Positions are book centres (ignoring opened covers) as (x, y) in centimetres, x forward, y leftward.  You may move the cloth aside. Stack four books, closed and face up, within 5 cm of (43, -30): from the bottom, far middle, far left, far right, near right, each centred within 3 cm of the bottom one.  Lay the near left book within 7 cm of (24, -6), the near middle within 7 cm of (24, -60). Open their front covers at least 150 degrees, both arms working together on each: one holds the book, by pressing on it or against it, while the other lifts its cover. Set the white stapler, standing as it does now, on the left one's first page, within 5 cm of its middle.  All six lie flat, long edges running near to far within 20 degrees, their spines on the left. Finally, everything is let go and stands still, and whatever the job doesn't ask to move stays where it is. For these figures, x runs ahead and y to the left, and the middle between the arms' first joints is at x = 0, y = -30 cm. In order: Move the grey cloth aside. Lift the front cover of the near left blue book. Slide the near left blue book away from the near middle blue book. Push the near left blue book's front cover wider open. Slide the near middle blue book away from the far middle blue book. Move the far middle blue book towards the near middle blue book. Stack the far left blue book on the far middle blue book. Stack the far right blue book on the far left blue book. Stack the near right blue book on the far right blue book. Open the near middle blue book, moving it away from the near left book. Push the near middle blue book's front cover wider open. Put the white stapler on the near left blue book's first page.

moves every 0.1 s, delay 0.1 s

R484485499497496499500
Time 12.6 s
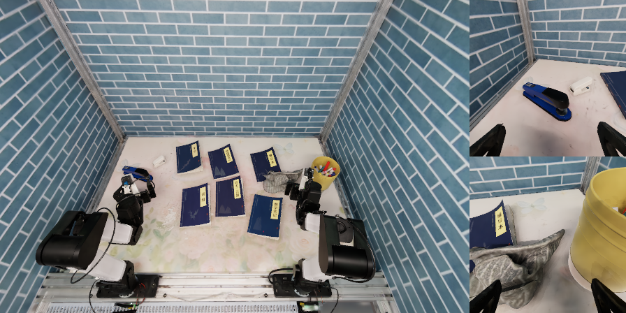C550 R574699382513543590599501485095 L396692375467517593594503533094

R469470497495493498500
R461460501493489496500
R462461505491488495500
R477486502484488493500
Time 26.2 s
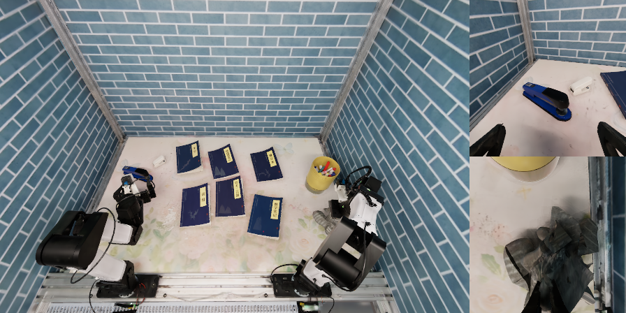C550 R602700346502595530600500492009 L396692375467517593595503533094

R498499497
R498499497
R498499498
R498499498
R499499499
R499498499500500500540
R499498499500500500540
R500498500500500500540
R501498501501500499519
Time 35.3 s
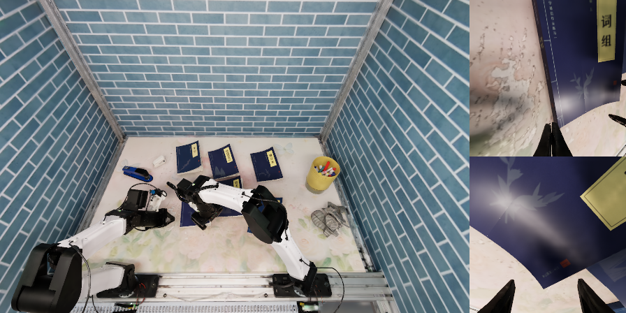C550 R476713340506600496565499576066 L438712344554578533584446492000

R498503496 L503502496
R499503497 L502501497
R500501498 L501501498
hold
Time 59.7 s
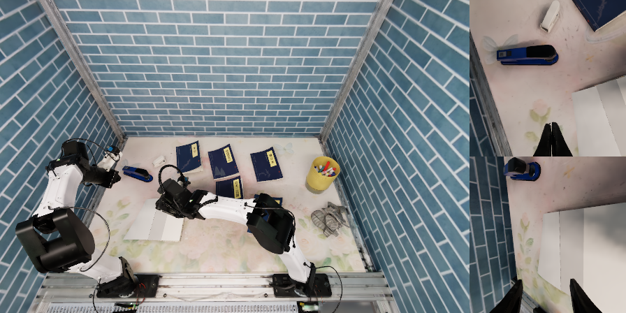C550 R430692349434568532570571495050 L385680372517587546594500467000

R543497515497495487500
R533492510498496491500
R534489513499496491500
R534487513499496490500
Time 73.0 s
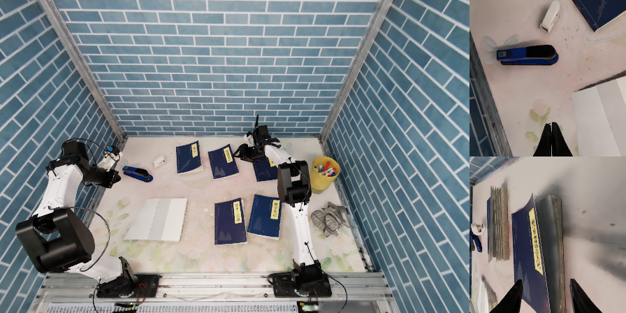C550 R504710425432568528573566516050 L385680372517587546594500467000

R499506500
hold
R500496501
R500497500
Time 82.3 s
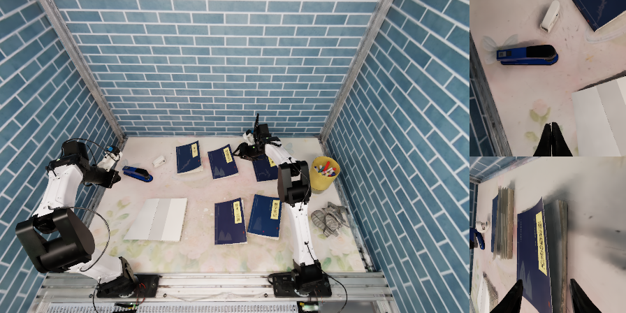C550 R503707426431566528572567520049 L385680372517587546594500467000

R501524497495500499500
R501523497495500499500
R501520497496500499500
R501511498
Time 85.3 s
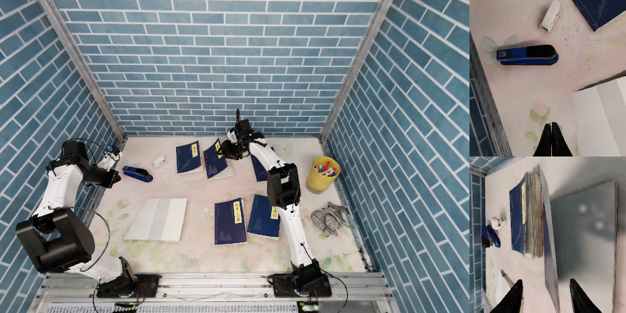C550 R484698419431569523573567515050 L385680372517587546594500467000

R491485500505501500500
R493483500504501500500
R494483501504501500500
R494482501504501501500
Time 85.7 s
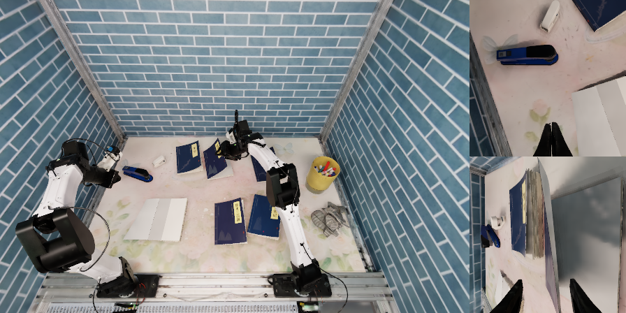C550 R483699419432569523573567515050 L385680372517587546594500467000

R494482501504501501500
R494482501504501501500
R495483501504501501500
R497483501504501501500
R499485502504501501500
R501490502
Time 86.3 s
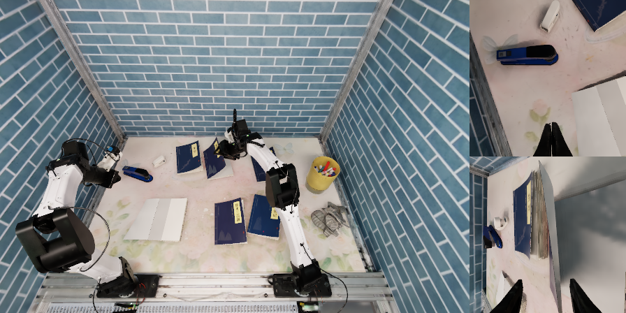C550 R481696418431568525573567517050 L385680372517587546594500467000

R502498502
R502505500
R502507500
R502506499
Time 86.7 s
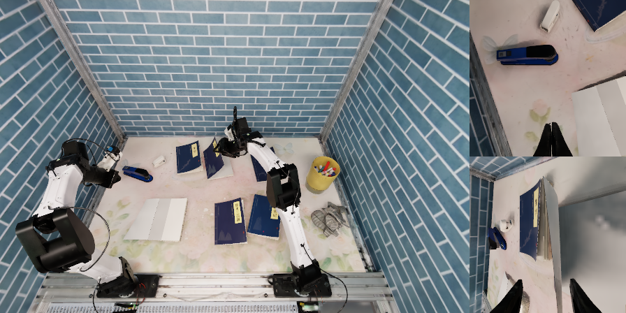C550 R481693419431567527572567518050 L385680372517587546594500467000

R501503500
R501503500
R501502500
R501502500
R501502500
R500502500
R501505500499500500460
R503508500499500500460
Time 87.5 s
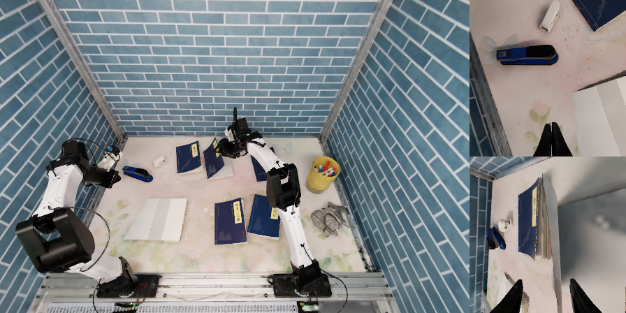C550 R481694419431567527572567518041 L385680372517587546594500467000

R504511501499500500469
R504512501499499500490
R502507501
R502507502
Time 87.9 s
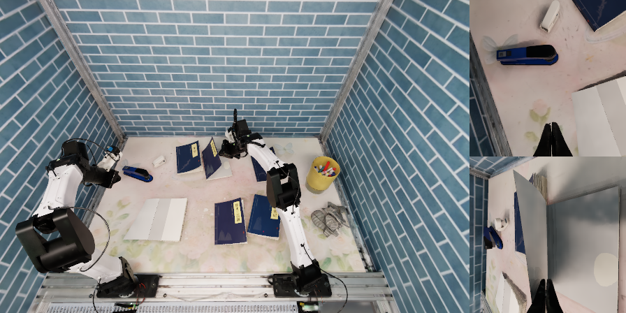C550 R482696418432568526573566516003 L385680372517587546594500467000

R503510502
R503509502
R502506502
R500504502
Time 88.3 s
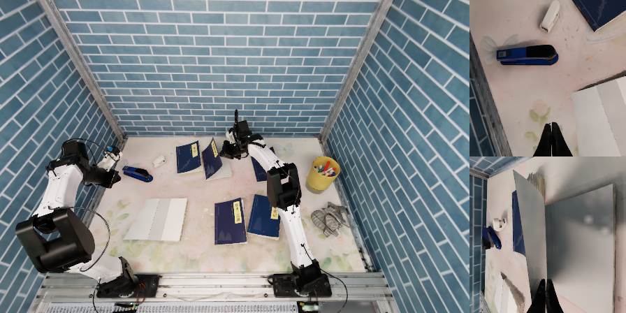C550 R482697418432568526573567516003 L385680372517587546594500467000

R500504501
R500504502
R500504501
R500504501
R500504501
R500504501
R500504501
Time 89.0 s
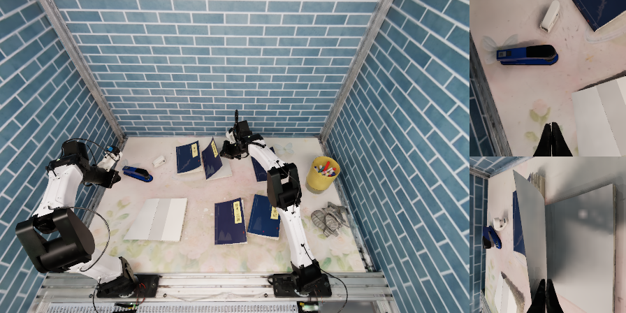C550 R483697419431568525572567517003 L385680372517587546594500467000

R500504501
R500504501
R500504501
R500504501
R503504488499504502498
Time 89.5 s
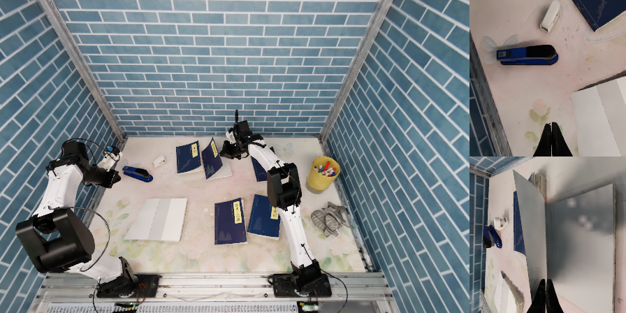C550 R482697419431567525572567518003 L385680372517587546594500467000

R507503474499508504498
R510504461498511505498
R509503455498513504498
R504503461498512504498
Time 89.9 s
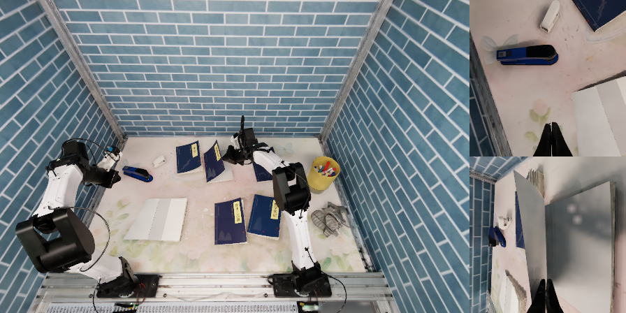C550 R487699412428562530568572513003 L385680372517587546594500467000

R501503465498511503498
R499503469498509503498
R499503471498508502498
R499503473497507501498
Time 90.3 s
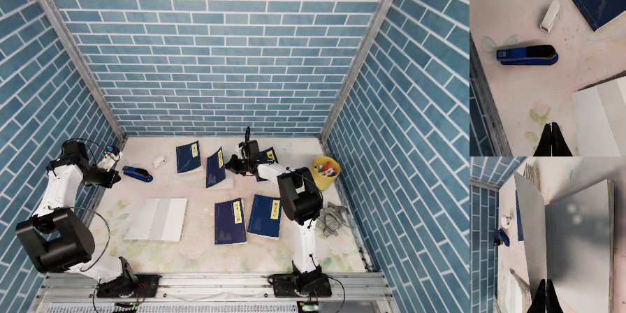C550 R489700402428558538564576506003 L385680372517587546594500467000

R498503476497505501498
R498502481497503500498
R498502483497503499498
R498503483496502499498
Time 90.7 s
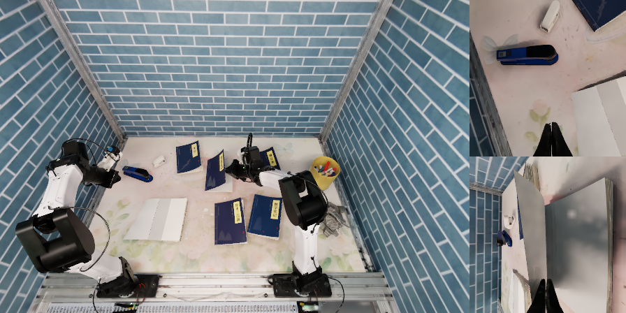C550 R490701398428555542562579503003 L385680372517587546594500467000

R498504481496503499498
R498504480496502499498
R498505479496502498498
R498505480496501498498
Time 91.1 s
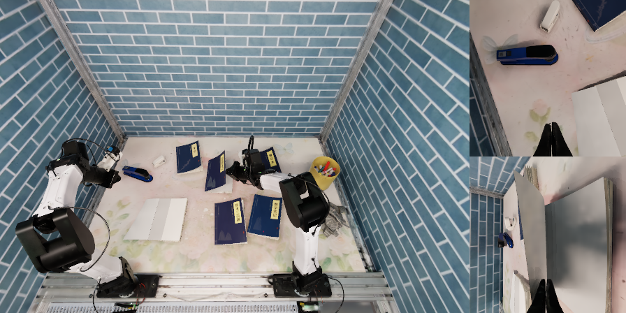C550 R490701396428553545560580502003 L385680372517587546594500467000

R497505482496501497498
R497505484496500497498
R497504485496500497498
R497504485496499497498
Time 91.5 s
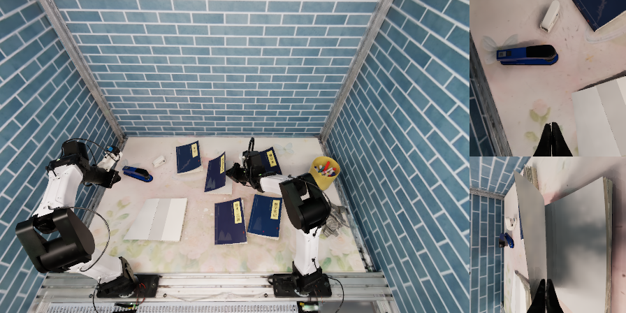C550 R490701395428553546560580501003 L385680372517587546594500467000

R497504485495499497498
R497504486495499497498
R498505487495499497498
R500504491496499497498
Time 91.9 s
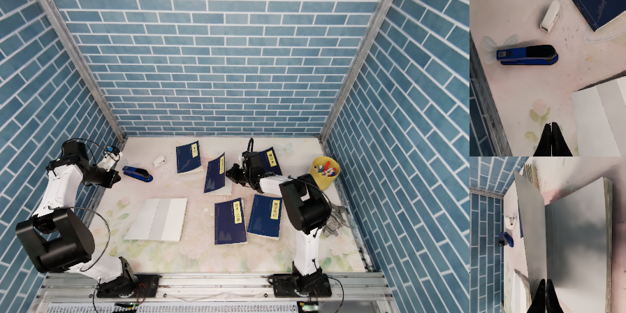C550 R490701393429554545560580500003 L385680372517587546594500467000

R502504494497500498498
R502504497
R502504498
R501503499
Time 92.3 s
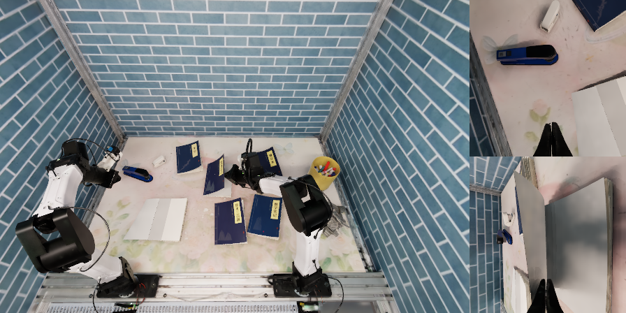C550 R489701392429555543561579499003 L385680372517587546594500467000

R501503499
R501503499
R501503499
R501502499
R501502500
R501502500
R501502500
R501502500
R501502500
R501502500
R501502500
R501502500
hold
R502504500500500499528
R504507500500500499528
R513514502501500501520
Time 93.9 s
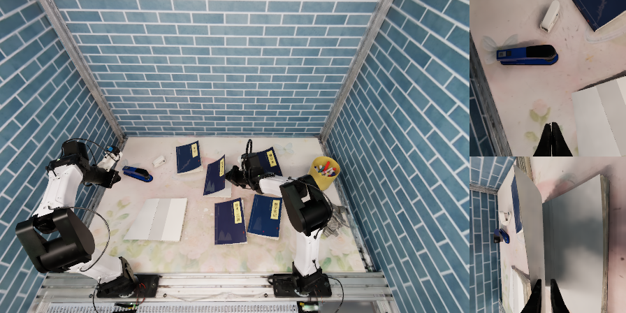C550 R490704390430559541563577497020 L385680372517587546594500467000

R519511511505501504500
R527500512507501505500
R533485512509501506500
R528470512511500508500
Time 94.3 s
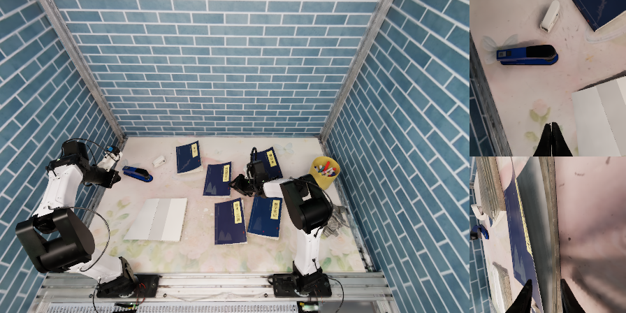C550 R499715385434566537567573490030 L385680372517587546594500467000

R523453512513499508500
R519442512513498508500
R519439510512498507500
R521442507511498507500
